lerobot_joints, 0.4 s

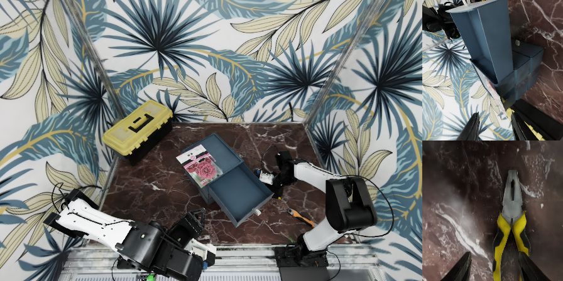R joints 7 94 51 -43 -17 -59, 269 -216 38, 2 33 -95, 92 -37 -11, 56. L joints -112 55 61 -74 -60 48, 81 92 280, 73 -47 -49, -17 58 -80, 34. Camera -114 62 894, 63 -2 -78, -1 -100 1
{"right_j1.pos": 6.7, "right_j2.pos": 93.8, "right_j3.pos": 51.0, "right_j4.pos": -43.1, "right_j5.pos": -16.8, "right_j6.pos": -59.4, "right_grip.pos": 63, "left_j1.pos": -111.8, "left_j2.pos": 54.9, "left_j3.pos": 61.4, "left_j4.pos": -73.9, "left_j5.pos": -60.4, "left_j6.pos": 47.9, "left_grip.pos": 39}

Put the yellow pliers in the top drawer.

{"right_j1.pos": 7.0, "right_j2.pos": 93.5, "right_j3.pos": 52.0, "right_j4.pos": -37.3, "right_j5.pos": -18.2, "right_j6.pos": -59.6, "right_grip.pos": 64, "left_j1.pos": -111.8, "left_j2.pos": 54.9, "left_j3.pos": 61.4, "left_j4.pos": -73.9, "left_j5.pos": -60.4, "left_j6.pos": 47.9, "left_grip.pos": 38}
